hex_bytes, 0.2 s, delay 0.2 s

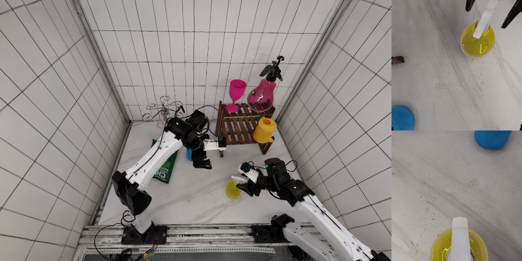R 228 723 316, -64 67 38, 51 -1 86, 64. L 67 606 371, 54 84 2, -4 4 -100, 92. Camera 894, 1 76 65, 100 -2 0

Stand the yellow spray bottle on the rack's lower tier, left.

8037FD7FD7FD8087FAFFF800800800800800800010
